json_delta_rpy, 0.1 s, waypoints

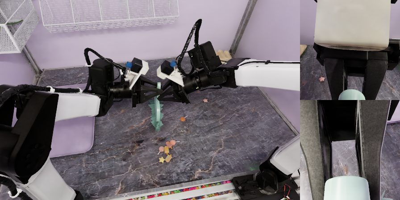R 291 -11 178, 13 84 -52, 99 -16 -1, 19. L 293 2 212, -6 -99 -9, -100 6 1, 19. Camera -112 97 628, 65 -11 -75, -17 -99 0

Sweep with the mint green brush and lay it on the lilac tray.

{"right": {"position": {"x": 0.9, "y": -1.6, "z": -2.1}, "rotation": {"roll": -0.6, "pitch": -0.1, "yaw": -0.3}, "grip": 0.00}, "left": {"position": {"x": -2.7, "y": 1.3, "z": -0.5}, "rotation": {"roll": -0.4, "pitch": -0.1, "yaw": -0.8}, "grip": 0.00}}
